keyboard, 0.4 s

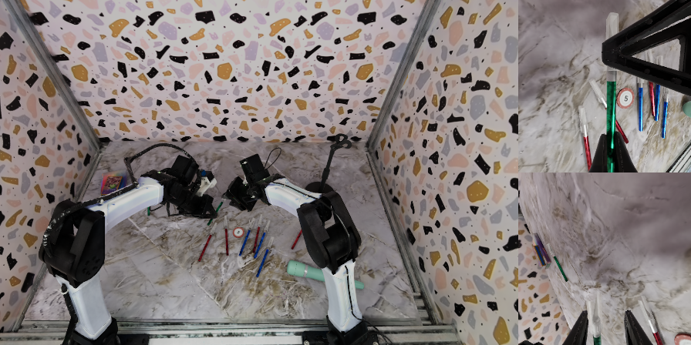R -93 795 552, -64 72 27, 65 69 -31, 32. L -140 788 488, 52 84 12, 82 -45 -36, 7. Camera 877, 1 76 64, 100 -1 0

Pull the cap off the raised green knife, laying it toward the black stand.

R> a4 f5 w2 x1 L> f1 s1 x7
